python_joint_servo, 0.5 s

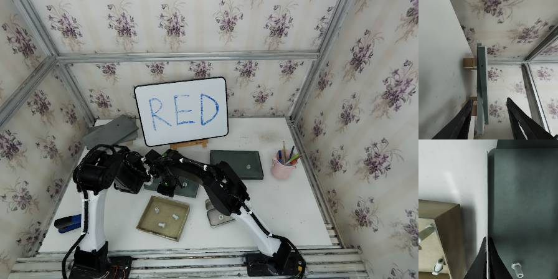R joints 52 139 115 -61 -5 -23, 281 96 21, 1 14 -99, 97 -23 -2, 2. L joints -14 131 49 80 -60 -91, 464 350 81, 67 74 -1, 2 0 100, 50. Camera -146 -66 863, 65 -2 -76, -2 -100 0
right.servo_j([0.904, 2.419, 2.009, -1.068, -0.080, -0.406])
right.gripper.move(0.002)
left.servo_j([-0.238, 2.289, 0.856, 1.388, -1.045, -1.591])
left.gripper.move(0.050)

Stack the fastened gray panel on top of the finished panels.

right.servo_j([0.899, 2.407, 2.163, -1.296, -0.078, -0.414])
right.gripper.move(0.000)
